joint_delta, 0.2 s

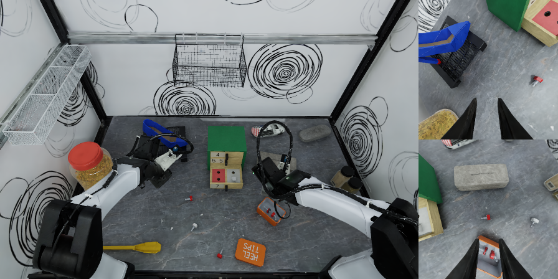R joints 35 85 52 -39 29 51, 297 -193 103, 52 -25 -82, -35 -93 6, 34. L joints -12 86 54 -28 2 35, 356 220 114, 50 -15 -86, -68 -69 -27, 35. Camera -117 58 861, 64 -1 -76, 0 -100 1

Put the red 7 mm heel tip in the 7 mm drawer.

R337469537355338502501 L419573639228458608501
